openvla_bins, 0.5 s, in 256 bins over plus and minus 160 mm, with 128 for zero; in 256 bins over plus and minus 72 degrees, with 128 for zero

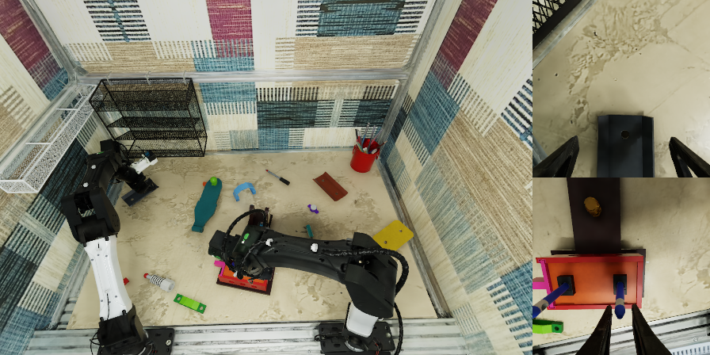R -26 264 778, 6 43 90, 98 16 -14, 22. L -484 14 1075, 24 25 94, 74 58 -35, 90. Camera 881, -2 -63 -77

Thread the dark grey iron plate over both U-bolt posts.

128 128 128 128 128 128 59 125 126 131 128 128 128 247
